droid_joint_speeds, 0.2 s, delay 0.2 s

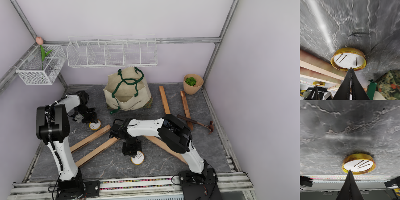R joints 62 121 87 -65 -13 61, 135 28 37, -27 -3 -96, 1 -100 2, 1. L joints 2 119 86 -59 15 -84, 379 274 37, -3 -26 -97, 100 -7 -2, 0. Camera -135 -24 855, 63 -7 -77, -10 -99 2

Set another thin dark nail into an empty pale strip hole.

[0.01, -0.23, -0.13, 0.07, 0.16, -0.10, 1.00, -0.07, -0.22, -0.15, 0.08, -0.06, 0.14, 1.00]
